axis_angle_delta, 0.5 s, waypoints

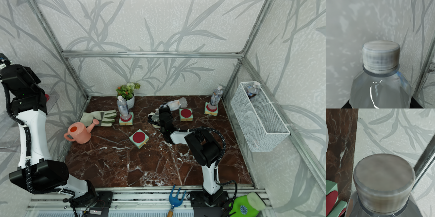R 492 -85 167, 99 -6 -11, 13 28 95, 53. L 384 560 514, 62 79 0, 79 -62 0, 53. Camera -114 -55 896, 63 -1 -77, 0 -100 1

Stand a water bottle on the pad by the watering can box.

right position: 2.3 -5.1 2.4; rotation: 1.00 0.07 -0.06 32.8; gripper: 1.2
left position: 0.3 0.2 -0.3; rotation: -0.03 1.00 0.01 0.8; gripper: 1.3
